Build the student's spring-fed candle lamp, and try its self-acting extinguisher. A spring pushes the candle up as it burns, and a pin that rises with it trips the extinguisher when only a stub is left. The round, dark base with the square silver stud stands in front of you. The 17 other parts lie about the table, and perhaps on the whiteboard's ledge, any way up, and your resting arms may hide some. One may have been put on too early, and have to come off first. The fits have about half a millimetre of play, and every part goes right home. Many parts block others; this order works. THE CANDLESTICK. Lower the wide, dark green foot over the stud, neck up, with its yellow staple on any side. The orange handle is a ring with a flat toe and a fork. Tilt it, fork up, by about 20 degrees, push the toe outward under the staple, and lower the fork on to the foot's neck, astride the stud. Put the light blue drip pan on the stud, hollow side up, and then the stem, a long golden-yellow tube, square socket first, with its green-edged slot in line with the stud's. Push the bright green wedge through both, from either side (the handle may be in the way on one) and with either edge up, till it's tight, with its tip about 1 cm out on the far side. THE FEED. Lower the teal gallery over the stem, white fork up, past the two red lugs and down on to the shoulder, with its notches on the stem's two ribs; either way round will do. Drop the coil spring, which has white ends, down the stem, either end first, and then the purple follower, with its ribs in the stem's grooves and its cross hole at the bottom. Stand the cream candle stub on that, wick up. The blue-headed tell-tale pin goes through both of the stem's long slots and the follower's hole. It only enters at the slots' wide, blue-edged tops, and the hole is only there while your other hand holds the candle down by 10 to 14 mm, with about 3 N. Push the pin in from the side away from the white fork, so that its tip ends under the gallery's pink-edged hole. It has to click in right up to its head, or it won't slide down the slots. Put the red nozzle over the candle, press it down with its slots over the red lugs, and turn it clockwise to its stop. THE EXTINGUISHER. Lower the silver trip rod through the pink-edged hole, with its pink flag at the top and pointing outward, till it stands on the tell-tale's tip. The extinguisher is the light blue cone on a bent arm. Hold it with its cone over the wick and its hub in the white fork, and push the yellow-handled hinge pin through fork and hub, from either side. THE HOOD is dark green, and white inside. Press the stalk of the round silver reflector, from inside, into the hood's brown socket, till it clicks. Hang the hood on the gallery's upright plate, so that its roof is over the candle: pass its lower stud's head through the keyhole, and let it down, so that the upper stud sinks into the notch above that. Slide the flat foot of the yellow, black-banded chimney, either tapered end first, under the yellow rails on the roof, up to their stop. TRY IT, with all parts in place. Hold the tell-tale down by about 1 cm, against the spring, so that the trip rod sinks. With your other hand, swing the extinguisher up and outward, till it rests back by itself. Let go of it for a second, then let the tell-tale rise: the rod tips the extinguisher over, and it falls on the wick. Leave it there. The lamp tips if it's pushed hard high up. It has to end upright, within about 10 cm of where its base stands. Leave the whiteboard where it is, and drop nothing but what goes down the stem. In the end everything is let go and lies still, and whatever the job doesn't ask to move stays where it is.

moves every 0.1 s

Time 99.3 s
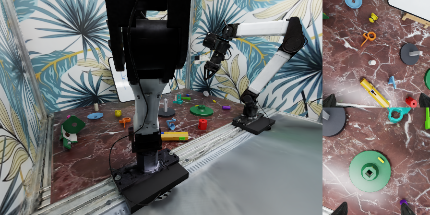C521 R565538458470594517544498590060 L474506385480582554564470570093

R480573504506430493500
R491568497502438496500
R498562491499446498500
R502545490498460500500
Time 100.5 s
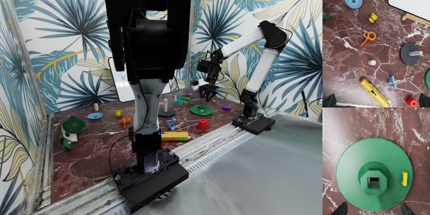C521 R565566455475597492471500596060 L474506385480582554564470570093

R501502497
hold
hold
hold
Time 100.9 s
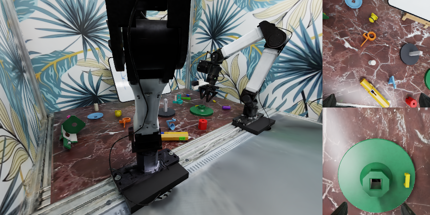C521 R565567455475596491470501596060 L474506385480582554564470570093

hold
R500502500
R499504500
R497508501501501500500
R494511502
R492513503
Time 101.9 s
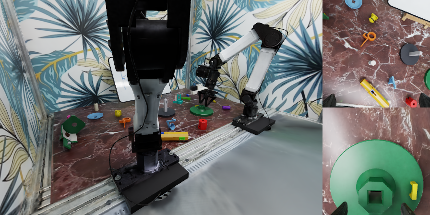C521 R563574455475596491470501595060 L473506385480582554564470570093

R493506503502502501500
R494507502
R495508501
R496507501
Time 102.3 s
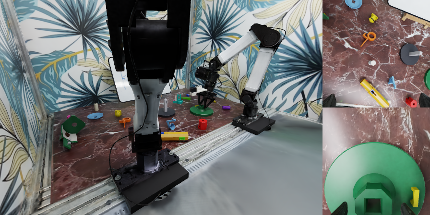C521 R562576455474596491471501596060 L473506385480582554564470570093

R497506500501501499500
R498505499
R499504499
R499503500
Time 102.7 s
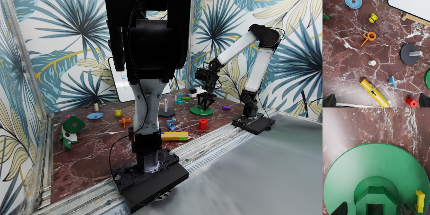C521 R562578454474596491470501596060 L473506385480582554564470570093

R499501501
R499501502
R499501501
hold
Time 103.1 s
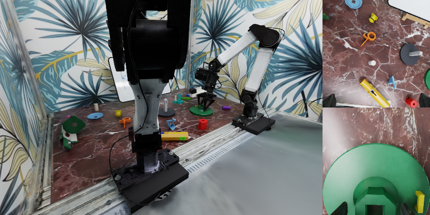C521 R562578454474596491471501596060 L473506385480582554564470570093

hold
hold
hold
hold
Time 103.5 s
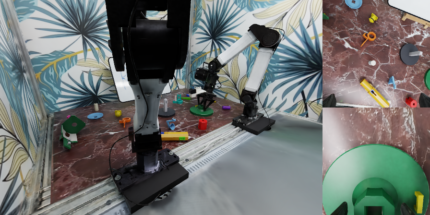C521 R562578454475596492472500596060 L473506385480582554564470570093

hold
hold
hold
R500499500499500500460
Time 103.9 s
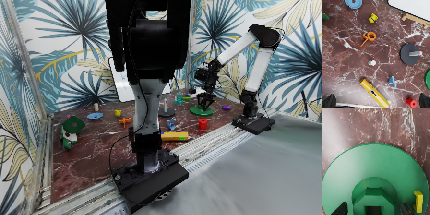C521 R562578454475597492472500596051 L473506385480582554564470570093

R500500500499500500460
R500499500499500500460
R500499500499500500462
R500499500499500500461
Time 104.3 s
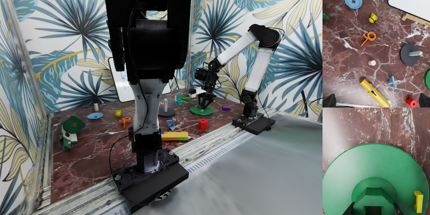C521 R562578454475597493472500596040 L473506385480582554564470570093

R499499500500500500461
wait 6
R500496500 L501502507499503499500
R500493499499500500490 L502504514499505498500
R501484499498502498490 L504509529500511497500
R501477499498504498490 L506514543500517495500
R495466501498513495490 L507523559501524493500
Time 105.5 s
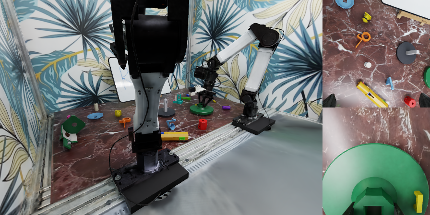C521 R562574455477597491474503597040 L474509393487583554569469565093

R492460501498521492490 L508528570503530491500
R481454502499534490490 L508532575507534490500
R475454504500544487490 L508533576511537490500
R467456501501552488490 L506533571517537490500
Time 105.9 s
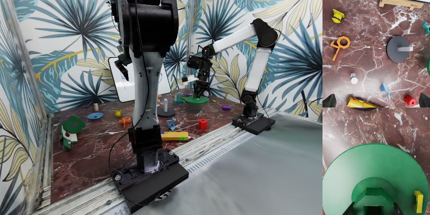C521 R551559455482598496501504600040 L474523414510585553580462546093

R462457500503556489490 L504534568520538489500
R456461498505556495490 L500540561523537489500
R450464499507555499490 L498542556526538488500
R444478497508552503490 L496547544530536487500
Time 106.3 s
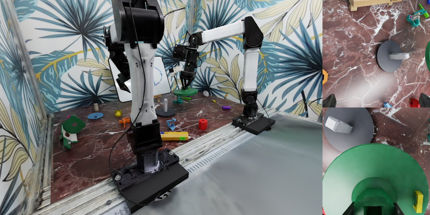C521 R535548453486599505541501591040 L472538429533576555584449519093

R437487497508549506490 L494549535533534486500
R440502496507542507490 L495547519531528486500
R443510496507535507490 L496541510530522486500
R457513499506526506490 L500527502523515488500
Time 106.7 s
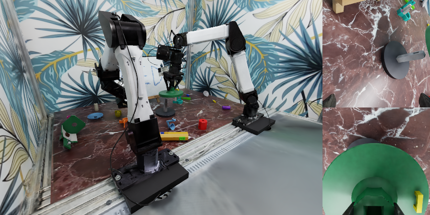C521 R512550447487598515574500567040 L467561435558557558576436487093

R465512501506519507490 L502518498518511489500
R480509505506512506490 L504504498513507492500
R487505508506508506490 L504497498510505493500
R492504509506505505490 L505495497507504494500
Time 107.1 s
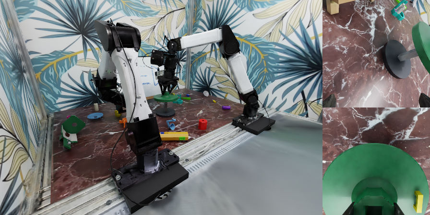C521 R506555446487598517581501558040 L467565435563549560572435476093

R497507508506503502490 L505495497505503494500
R499507507505502501490 L504497497503503494500
R499504507505502501490 L504497496503502494500
R498502507505501502490 L504498496502502494500
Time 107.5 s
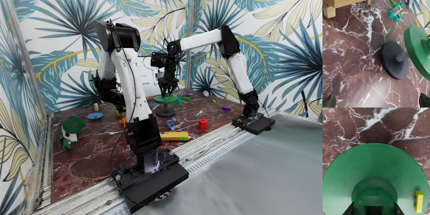C521 R507557446487598518582500557040 L467564435565546561571435473093

R498501507505501502490 L504499497501501496500
R498499507505501502490 L504500498500501497500
R497497507505501502490 L503501498
R497497507505501502490
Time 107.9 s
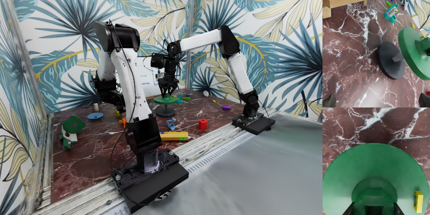C521 R507558446487598518582500557040 L468563434567543561569433471093

R498497507505501502490
R498497506504501502490
R499497504503501501490
R499496502
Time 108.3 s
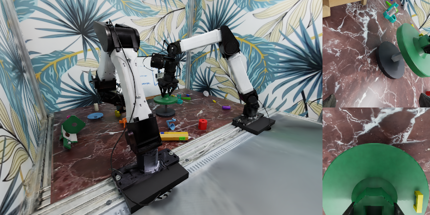C521 R507558448487597521583499556040 L468563434567543560568433472093

R499497501
R499497500
R499497500
R500497499
R500497499
R500497499
R500497500
R500497500
R500498500
R500498500
R500498500
R500498500
R500498500
R500498500
R500498500
R500498500
R500498500
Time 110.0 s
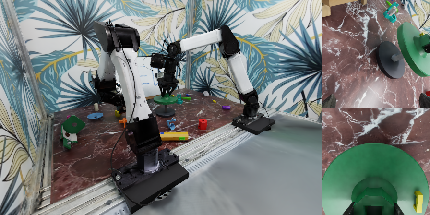C521 R506558448487597522583498556040 L468563434567543560568433472093

hold
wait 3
R499501499500499501490
R499502499
R499503499
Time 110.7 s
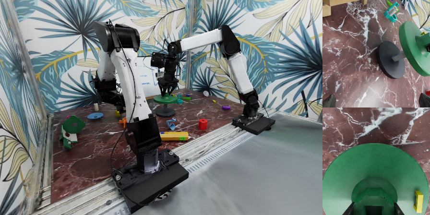C521 R506557448486596522583499556040 L468564434567543560568433472093

R500506499
R500509499
R501511499
R500513499
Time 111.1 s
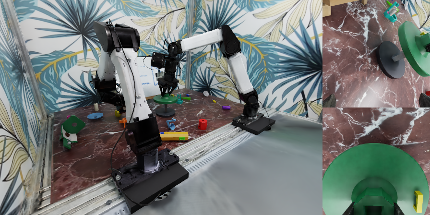C521 R506557448485596522583500556040 L468564434567543560568433472093

R500514499
R500515499
R501515499
R500512499
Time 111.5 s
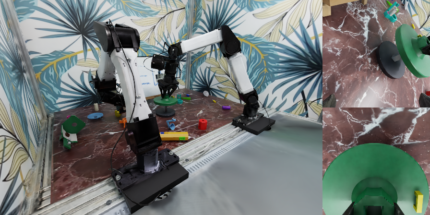C521 R506559448485596522583500556040 L468564434567543560568433472093

R501511500
R501508500
R501508500
R501507500
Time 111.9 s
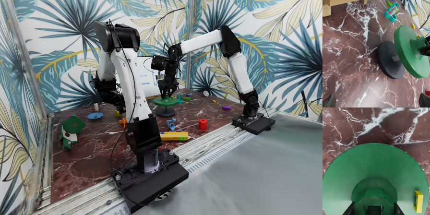C521 R506560447485596522583500556040 L468564434567543560568433472093

R501507500
R501505500
R500503500
R501502500
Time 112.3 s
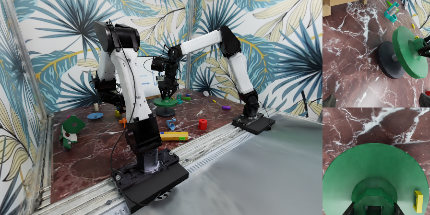C521 R507561447485596522583500556040 L468564434567543560568433472093

hold
hold
hold
hold
R500504500500500499509
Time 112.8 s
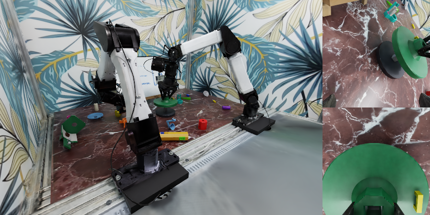C521 R506562447485596522583500556040 L468564434567543560568433472093

R500507500
R500509500
R500512500
R500513500
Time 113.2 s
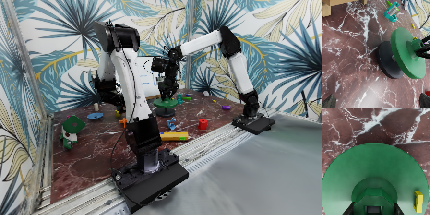C521 R506563447485596522583500556040 L468564434567543560568433472093

R500514500
R500514500
R500513500
R500513500
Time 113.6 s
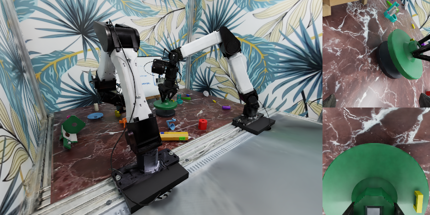C521 R506565447484596522583501556040 L468564434567543560568433472093

R500515500
R500516500
R500515500
R500516500
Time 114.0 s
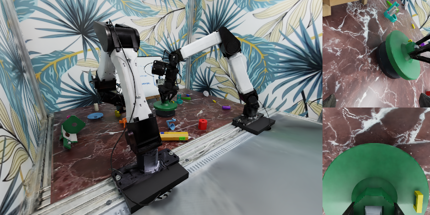C521 R506567447484596522583501556040 L468564434567543560568433472093

R500518500
R500520500
R500519500
R500521500
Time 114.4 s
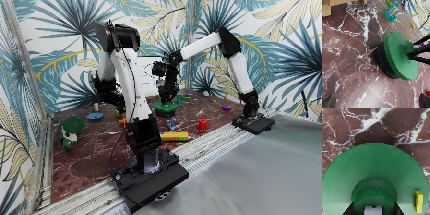C521 R506568447483596523583501556040 L468564434567543560568433472093

R500522500
R500524500
R500524500499500497500
R501525500499500497500
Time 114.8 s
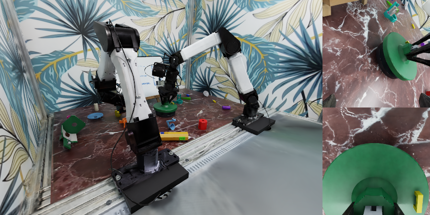C521 R506569447483596523583501556040 L468564434567543560568433472093

R501527500499500496500
R502529500499500496500
R502529500499500496500
R502527500499500496500
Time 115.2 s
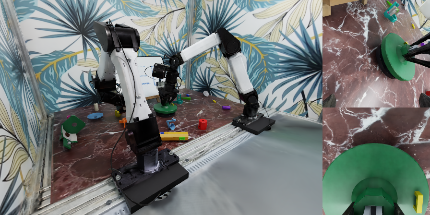C521 R506571447482596523583502556040 L468564434567543560568433472093

R502525500499500496500
R502524500499500496500
R502524500499500495500
R502522500499500496500
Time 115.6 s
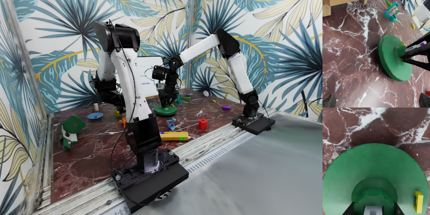C521 R506574448484596523582500557040 L468564434567543560568433472093

R502516500499500497500
R502505499
R502499499
R502499499
R502499499
R502499499
R502499499
R502499499
R501499499
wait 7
R500499499499499500490
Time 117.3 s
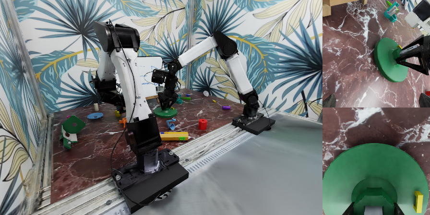C521 R506577448485596522582499557040 L468564434567543560568433472093

R500499499499497500490
R501499499500494500490
R501499499500490500490
R501499499500488500490
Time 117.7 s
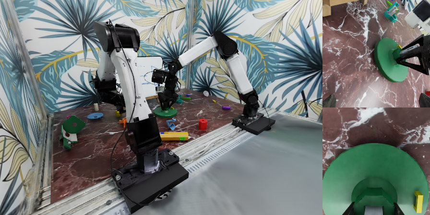C521 R506577448484596522580500559040 L468564434567543560568433472093

R501499499500485500490
R500499498500483499490
R500499499500482499490
R499499498500483500490
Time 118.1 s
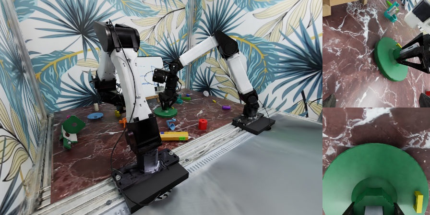C521 R507577448483597520574499567040 L468564434567543560568433472093

R499499498500485500490
R499499498500490500490
R499499498500493500490
R499499497500494500490
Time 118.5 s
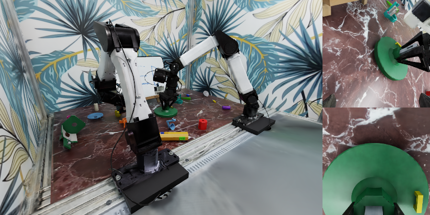C521 R507577449482597519570499571040 L468564434567543560568433472093

R499499497500495500490
R499499497500496500490
R499499496
R499499496
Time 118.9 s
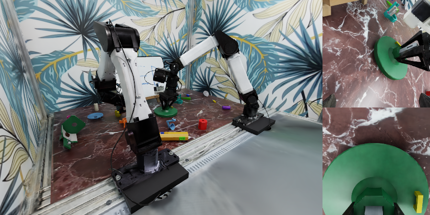C521 R507577449482597518568499573040 L468564434567543560568433472093

R499499496
R500499496
R499499496
R499499496
R500499497
R499499497
R500499497
R500499497
R500500499500499500514 L499502498495499504460
R500501501500500500512 L498504495490498507460
R501497501500501500509 L493507486478494517460
